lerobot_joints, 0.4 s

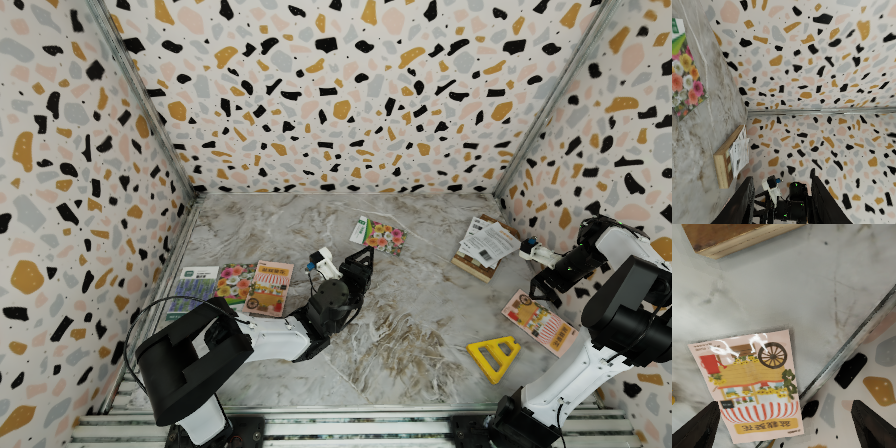R joints -35 115 90 -64 -3 -67, 321 -517 80, 6 3 -100, 53 -85 0, 94. L joints -53 99 40 59 -23 -90, 335 -27 211, 87 -50 0, 0 0 100, 39. Camera -55 61 795, 64 -2 -77, -1 -100 1
{"right_j1.pos": -35.5, "right_j2.pos": 114.9, "right_j3.pos": 90.1, "right_j4.pos": -63.7, "right_j5.pos": -3.2, "right_j6.pos": -66.9, "right_grip.pos": 99, "left_j1.pos": -52.9, "left_j2.pos": 99.4, "left_j3.pos": 39.8, "left_j4.pos": 59.1, "left_j5.pos": -22.9, "left_j6.pos": -89.7, "left_grip.pos": 42}

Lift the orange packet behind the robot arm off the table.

{"right_j1.pos": -35.8, "right_j2.pos": 119.2, "right_j3.pos": 91.3, "right_j4.pos": -70.4, "right_j5.pos": -1.7, "right_j6.pos": -75.4, "right_grip.pos": 100, "left_j1.pos": -52.9, "left_j2.pos": 99.4, "left_j3.pos": 39.8, "left_j4.pos": 59.1, "left_j5.pos": -22.9, "left_j6.pos": -89.7, "left_grip.pos": 42}
